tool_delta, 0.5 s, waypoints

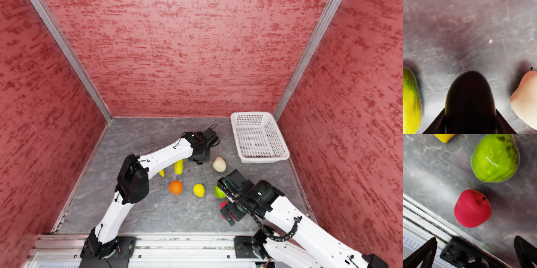R 139 682 176, -11 99 13, 77 0 64, 90. L -4 719 430, 4 94 35, 100 -3 -4, 44. Camera 800, 1 77 63, 100 -1 0

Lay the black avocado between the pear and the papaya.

R500500500500500500501 L480497548504499498496
